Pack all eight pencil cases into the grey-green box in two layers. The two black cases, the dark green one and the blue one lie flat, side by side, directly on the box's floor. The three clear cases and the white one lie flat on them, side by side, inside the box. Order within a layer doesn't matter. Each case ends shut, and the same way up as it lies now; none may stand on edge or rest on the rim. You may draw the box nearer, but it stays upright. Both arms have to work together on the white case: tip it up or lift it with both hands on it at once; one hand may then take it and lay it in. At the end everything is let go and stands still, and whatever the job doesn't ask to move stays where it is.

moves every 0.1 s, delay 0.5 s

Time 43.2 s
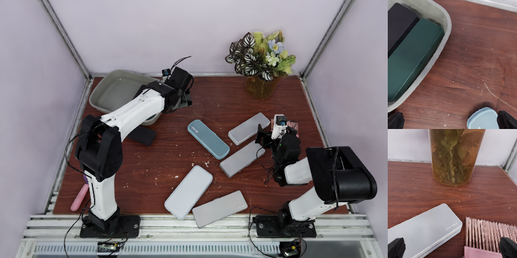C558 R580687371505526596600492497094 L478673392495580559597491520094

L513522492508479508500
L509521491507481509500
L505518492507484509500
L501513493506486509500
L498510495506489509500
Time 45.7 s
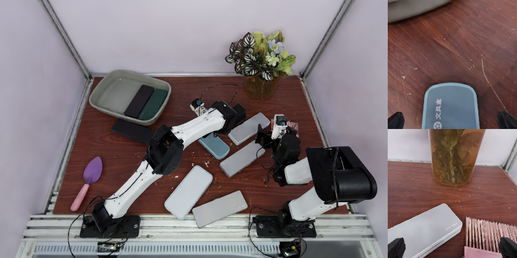C558 R580687371505526596600492497094 L504696380455571554575497566094

L501497500
L501497500
L501497500
L501497500
L501497500
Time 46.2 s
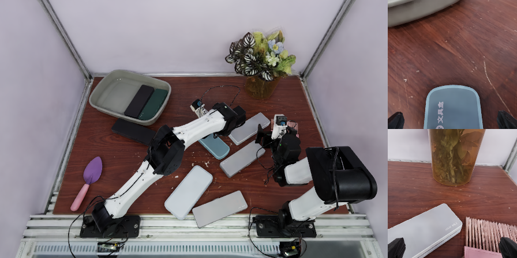C558 R580687371505526596600492497094 L504697380453568555575498566094

L501497500
L501498500
L501497500
L501498500
L501498500
L501498500
L500498500
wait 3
L500502499
L500502499
L500511500
L500517501
L500522501
L501517501
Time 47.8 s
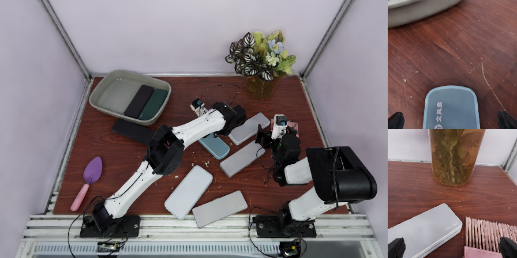C558 R580687371505526596600492497094 L504696380453569556575497566094

L502516501
L502515501
L501516501
L500517501
L500518500
L500519500
L500518500
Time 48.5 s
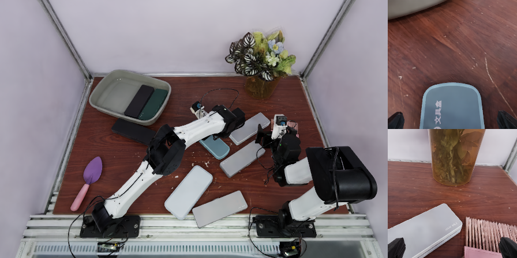C558 R580687371505526596600492497094 L504700380454569556575497566094

L500517500
L499515499
L499514499498501502500
L498514499498501503500
L498513499498501503500
